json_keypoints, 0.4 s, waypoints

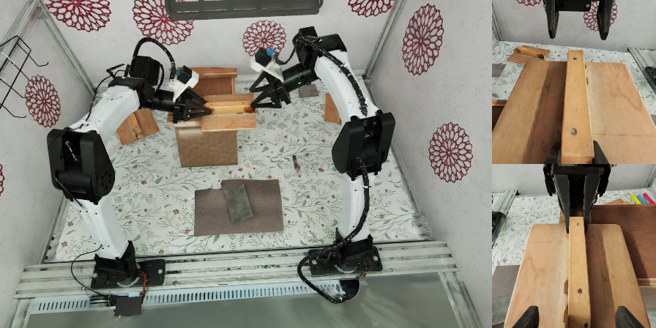R 388 -76 287, -3 88 -47, 100 -1 -7, 56. L 389 62 248, -3 -95 -31, -100 1 8, 19. Camera -186 -29 861, 53 -2 -85, -6 -100 -2
{"right": {"points": [391.6, -182.3, 343.3, 350.7, -76.2, 289.5, 426.3, -76.8, 284.1]}, "left": {"points": [392.9, 175.8, 285.0, 369.3, 61.7, 250.0, 408.4, 61.4, 246.7]}}

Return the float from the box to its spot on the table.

{"right": {"points": [390.9, -167.7, 334.9, 351.0, -61.4, 280.6, 426.3, -62.6, 275.5]}, "left": {"points": [392.9, 175.8, 285.0, 378.9, 61.6, 249.2, 398.8, 61.5, 247.5]}}
